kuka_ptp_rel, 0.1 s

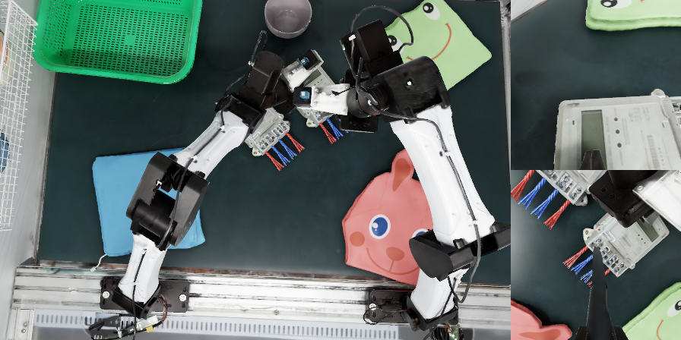R joints 25 124 135 -88 -2 -62, 403 -102 216, 17 12 -98, 98 -4 17, 18. L joints -29 135 94 4 21 16, 511 -40 64, 48 -67 -57, -82 -58 -1, 0. Camera 175 59 940, 13 1 -99, 4 -100 0

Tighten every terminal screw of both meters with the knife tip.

R: PTP_REL {A1 -0.03, A2 0.35, A3 0.68, A4 -0.27, A5 -0.01, A6 -0.03}
R: GRIP(0.0)
L: PTP_REL {A1 0.08, A2 0.07, A3 0.15, A4 -0.16, A5 0.28, A6 0.24}
